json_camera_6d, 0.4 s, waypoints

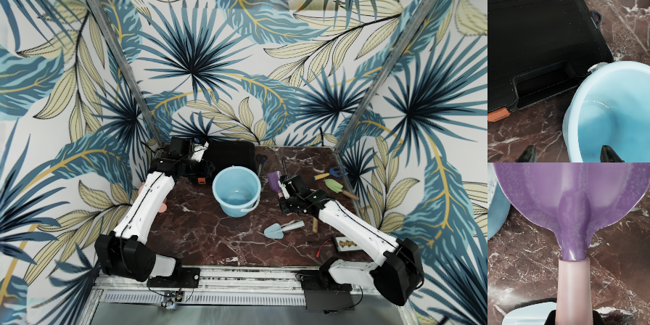R 178 180 812, -19 22 96, 94 -24 24, 22. L -152 20 776, 41 3 91, 90 18 -40, 48. Camera 886, 3 -62 -78
{"right": {"position": [0.178, 0.180, 0.812], "rotation": [-0.281, -0.947, 0.159, 0.941, -0.239, 0.239], "gripper": 0.022}, "left": {"position": [-0.152, 0.020, 0.776], "rotation": [0.176, -0.983, -0.046, 0.897, 0.180, -0.404], "gripper": 0.048}}

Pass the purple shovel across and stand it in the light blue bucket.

{"right": {"position": [0.146, 0.169, 0.763], "rotation": [-0.412, -0.909, -0.060, 0.862, -0.410, 0.298], "gripper": 0.000}, "left": {"position": [-0.085, 0.032, 0.721], "rotation": [0.270, -0.955, 0.124, 0.769, 0.136, -0.625], "gripper": 0.047}}
